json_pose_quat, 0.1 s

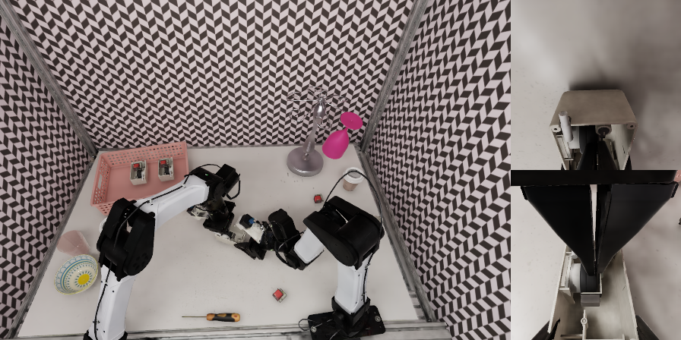R 285 -49 30, 43 77 -46, 87 -49 0, 56. L 312 -5 51, -6 -17 -98, 87 -49 3, 0. Camera -147 -36 874, 64 -9 -76, -14 -99 0
{"right": {"position": [0.285, -0.049, 0.030], "rotation": [0.262, -0.737, -0.433, -0.449], "gripper": 0.056}, "left": {"position": [0.312, -0.005, 0.051], "rotation": [0.056, 0.860, 0.503, -0.070], "gripper": 0.000}}

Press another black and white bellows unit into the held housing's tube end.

{"right": {"rotation": [0.262, -0.736, -0.433, -0.450], "gripper": 0.015}, "left": {"position": [0.312, -0.004, 0.050], "rotation": [0.055, 0.860, 0.503, -0.071]}}
